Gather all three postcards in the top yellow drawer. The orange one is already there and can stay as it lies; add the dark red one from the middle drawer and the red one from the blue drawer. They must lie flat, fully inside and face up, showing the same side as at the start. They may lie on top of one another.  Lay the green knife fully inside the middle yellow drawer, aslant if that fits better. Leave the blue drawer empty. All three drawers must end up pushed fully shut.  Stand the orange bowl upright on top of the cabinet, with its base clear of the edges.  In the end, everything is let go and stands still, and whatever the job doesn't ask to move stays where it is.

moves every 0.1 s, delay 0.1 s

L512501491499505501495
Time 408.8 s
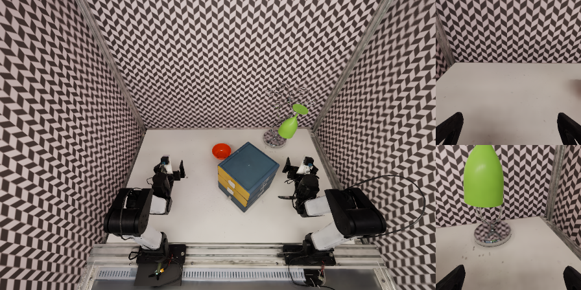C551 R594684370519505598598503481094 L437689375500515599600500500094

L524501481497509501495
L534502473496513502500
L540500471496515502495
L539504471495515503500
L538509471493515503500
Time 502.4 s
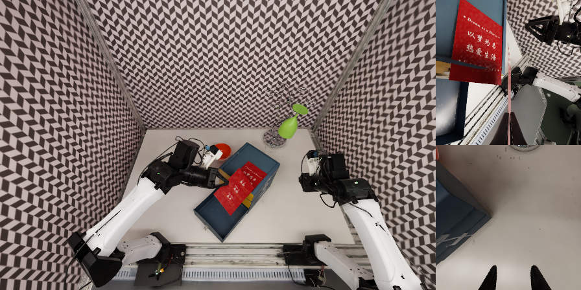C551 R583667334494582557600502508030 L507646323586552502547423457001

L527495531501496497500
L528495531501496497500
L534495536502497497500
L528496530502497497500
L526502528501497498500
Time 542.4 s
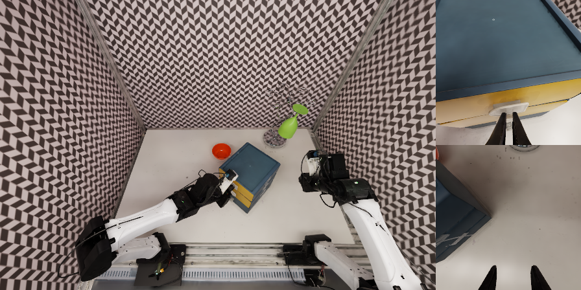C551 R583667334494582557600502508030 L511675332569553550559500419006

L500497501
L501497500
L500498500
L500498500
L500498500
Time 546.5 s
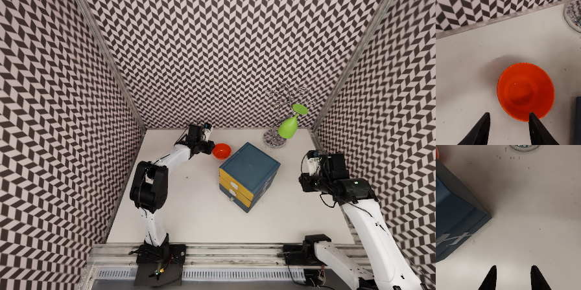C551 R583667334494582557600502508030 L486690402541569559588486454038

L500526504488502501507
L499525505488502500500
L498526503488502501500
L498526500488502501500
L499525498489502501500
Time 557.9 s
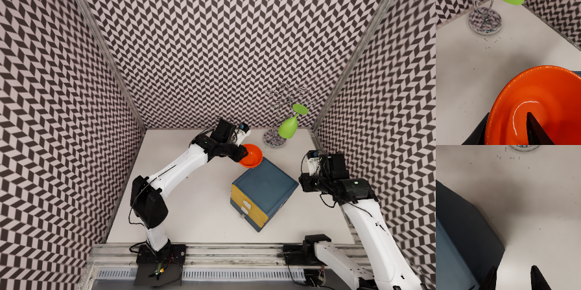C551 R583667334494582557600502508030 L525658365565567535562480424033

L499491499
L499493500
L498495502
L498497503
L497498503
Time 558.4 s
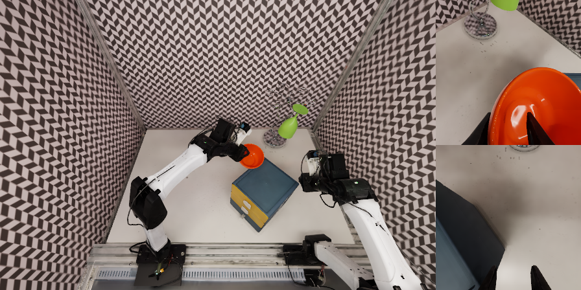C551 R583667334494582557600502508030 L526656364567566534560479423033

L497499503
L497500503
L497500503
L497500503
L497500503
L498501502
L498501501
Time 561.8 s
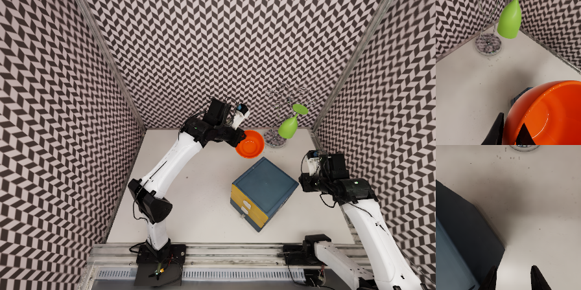C551 R583667334494582557600502508030 L522635367568562539561482423011

L504518501495500503500
L505516503496500502500
L504512502497500502500
L503507501
L501503500
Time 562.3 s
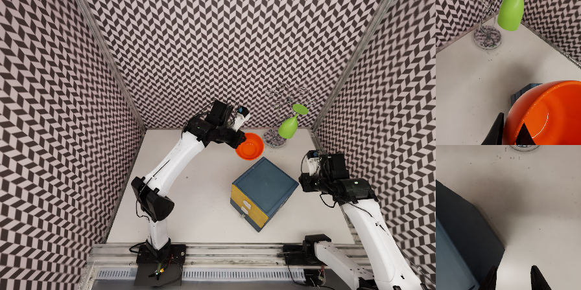C551 R583667334494582557600502508030 L522640368566566536562480424011

hold
L501497500
L500497500
L500497500
hold
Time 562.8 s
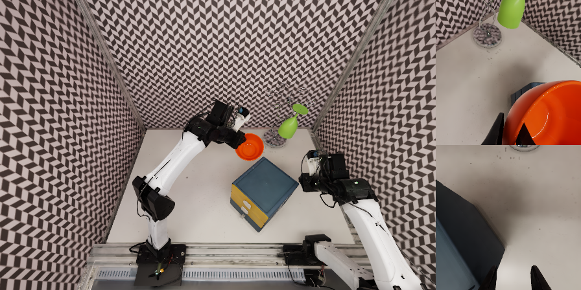C551 R583667334494582557600502508030 L522640368566567536562480424011

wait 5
R506499499499507503495
R512498497499514506495
R516498496498521509492
R518497495498524510495
R517495493498525511492
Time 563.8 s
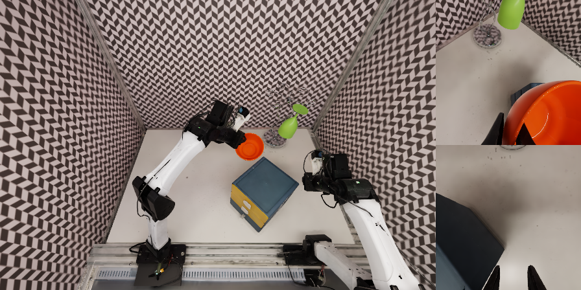C551 R586667334498583556600506495022 L522640368566566536562480424011

R516494493498526512495
R511498491498526514493
R506502488498525515500
R500507485499525516494
R496511482499525517500
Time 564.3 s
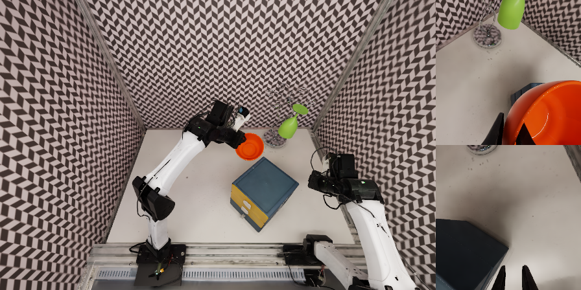C551 R591666331503583555590522463010 L522640368566566536562480424011

R494516480498525518500
R494518480497525518500
R493518481497524518500
R493518481497524518500
R489522481497524520492
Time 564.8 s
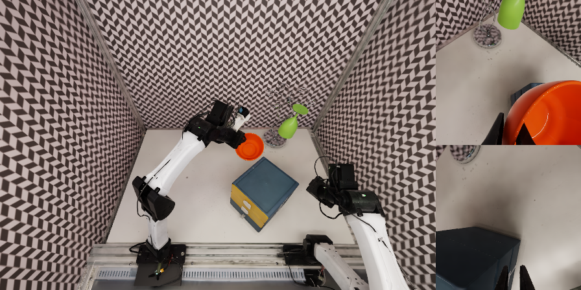C551 R589671325501583555570539440008 L522640368566566536562480424011

R485526482497523521492
R479533482496521522500
R476535484497520523500
R474534486498517522500
R474533488499513521500
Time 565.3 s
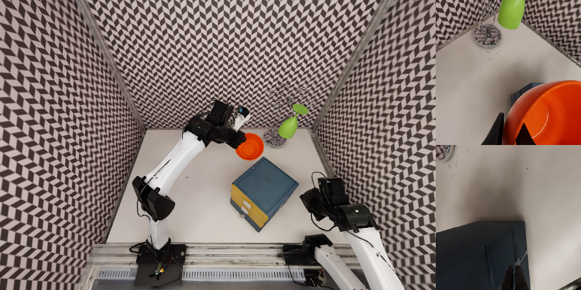C551 R581683317492585552545550426000 L522640368566566536562480424011

R479525493500510516500
R479525493501503513500
R476526493502497511500
R475529491503493509500
R472528490503489508500
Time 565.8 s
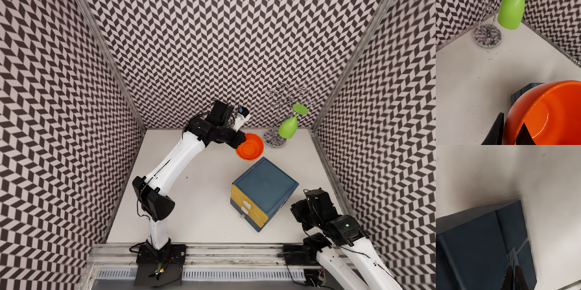C551 R571696312478583551538556426000 L522640368566566536562480424011

R470525490504486507500
R472521492505485506500
R475517494506485505500
R481509501506491504500
R484504506505494503500
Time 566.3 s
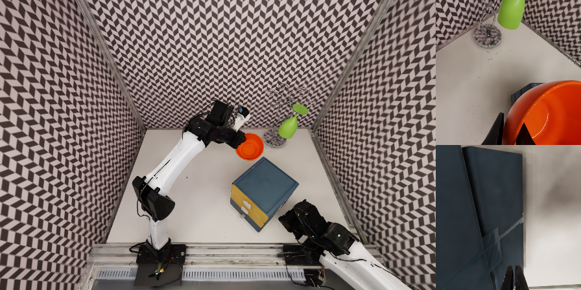C551 R561705307462580547549561437000 L522640368566566536562480424011

R487500510504498503500
R490501513503500502500
R490502514503501501500
R490501515503501501500
R490500516503501502500
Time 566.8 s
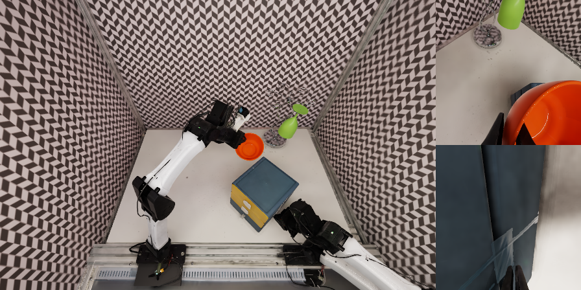C551 R557706310459578547550562440000 L522640368566566536562480424011

R488497519505502503500
R486494521506502504500
R484492523507502505500
R484490525508502505500
R484489526509502506500
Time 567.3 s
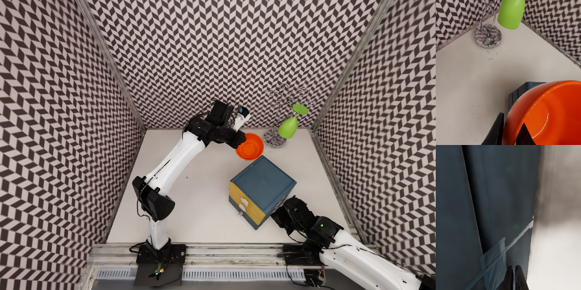C551 R554708313461580546551560438000 L522640368566566536562480424011

R487488522509502506500
R487487522509502506500
R488487521508502506500
R488488521508502505500
R488488521508502505500
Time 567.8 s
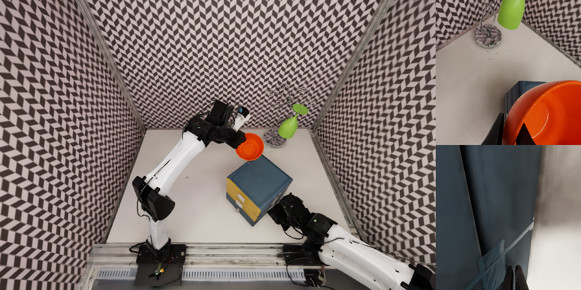C551 R552709317460579547549562439000 L522640368566566536562480424011

R488487521508502505500
R488486521508502505500
R489485520508502505500
R490484518508502506500
R491483517508502506500
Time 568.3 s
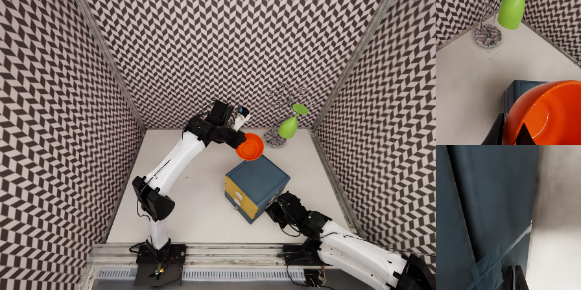C551 R550710319460579547549562439000 L522640368566566536562480424011

R492483515508502505500
R492483515508502505500
R492483514508502505500
R493483515508502505500
R493484514507501505500
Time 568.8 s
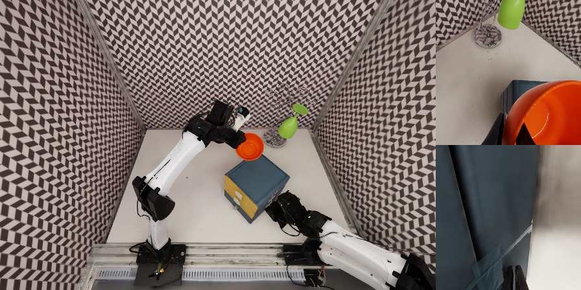C551 R550709319460578548548563439000 L522640368566566536562480424011

R494486512506501504500
R495489509505500503500
R497492505503500502500
R499497502
hold
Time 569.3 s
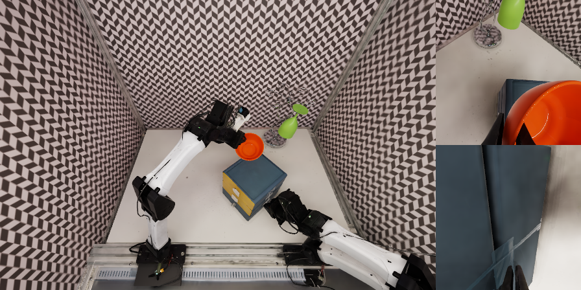C551 R548706323457573553545568443000 L522640368566566536562480424011

R501502499
R501502498
R501502498
R501502498
R501503498
R501502498
R501502498
R501502498
R501502498
R501502498
R501502498
R501502498
R501502498
R499502502
R497503507500501500500
R495502511
R493500515502502501500
